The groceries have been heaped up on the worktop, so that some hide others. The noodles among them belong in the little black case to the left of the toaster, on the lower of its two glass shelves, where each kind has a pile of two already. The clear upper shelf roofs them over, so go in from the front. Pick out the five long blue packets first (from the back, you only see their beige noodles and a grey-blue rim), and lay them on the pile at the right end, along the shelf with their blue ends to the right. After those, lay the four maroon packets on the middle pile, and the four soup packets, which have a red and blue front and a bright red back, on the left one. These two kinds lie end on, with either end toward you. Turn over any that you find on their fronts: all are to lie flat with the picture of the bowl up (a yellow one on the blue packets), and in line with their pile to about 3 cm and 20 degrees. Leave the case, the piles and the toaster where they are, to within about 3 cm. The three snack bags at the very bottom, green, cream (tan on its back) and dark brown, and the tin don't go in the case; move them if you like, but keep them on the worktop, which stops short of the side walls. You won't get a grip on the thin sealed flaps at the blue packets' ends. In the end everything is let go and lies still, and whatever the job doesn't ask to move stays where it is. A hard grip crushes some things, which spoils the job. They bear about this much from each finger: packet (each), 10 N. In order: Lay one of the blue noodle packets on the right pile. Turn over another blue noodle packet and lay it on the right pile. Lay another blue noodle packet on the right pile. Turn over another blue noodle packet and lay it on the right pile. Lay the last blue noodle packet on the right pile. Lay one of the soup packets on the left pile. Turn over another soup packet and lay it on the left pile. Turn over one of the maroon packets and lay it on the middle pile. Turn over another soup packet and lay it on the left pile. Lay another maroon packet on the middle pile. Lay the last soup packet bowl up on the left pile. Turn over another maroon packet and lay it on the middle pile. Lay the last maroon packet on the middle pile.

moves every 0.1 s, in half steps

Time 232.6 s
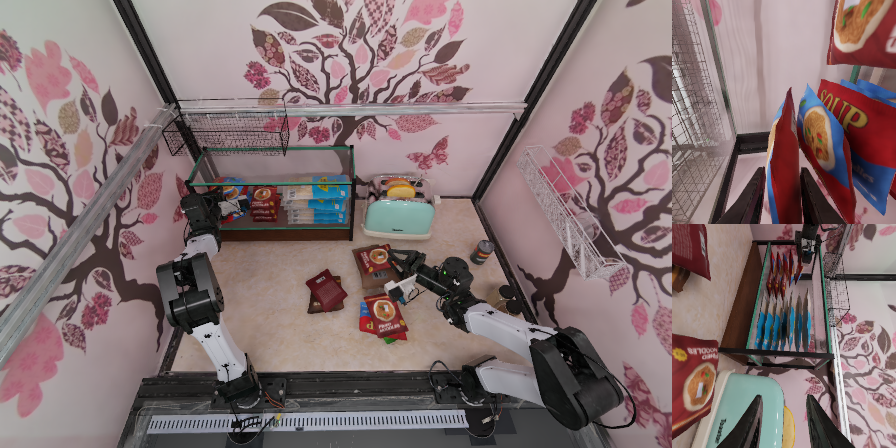C550 R535671362423509564492400505037 L396663424495516599501599484028

L511506523
L508502520
L508502520499498501500
L507502524
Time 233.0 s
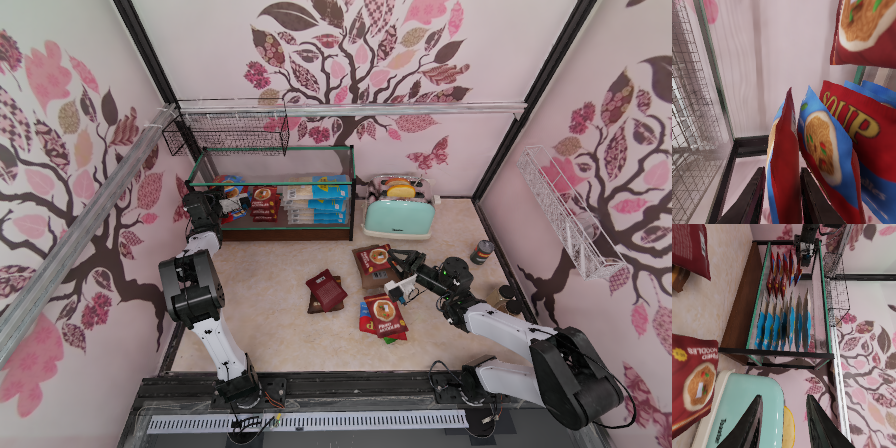C550 R535671362423509564492400505037 L396663427495516599500599484028

L508506523
L507508521
L508512520
L508512514
